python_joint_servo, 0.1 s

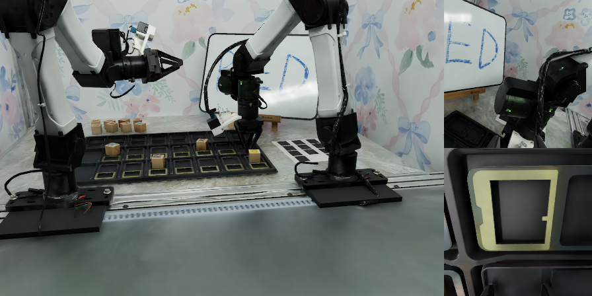R joints 32 103 61 -48 0 -59, 255 -142 22, 0 0 -100, 100 1 0, 36. L joints -20 79 32 49 52 -24, 288 50 254, 28 -96 3, -88 -25 40, 27. Camera -756 90 373, 93 -15 -32, -16 -99 0
right.servo_j([0.564, 1.792, 1.067, -0.833, 0.000, -1.021])
right.gripper.move(0.036)
left.servo_j([-0.353, 1.382, 0.566, 0.857, 0.905, -0.428])
left.gripper.move(0.027)

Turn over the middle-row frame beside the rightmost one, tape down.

right.servo_j([0.564, 1.776, 1.088, -0.872, -0.001, -1.021])
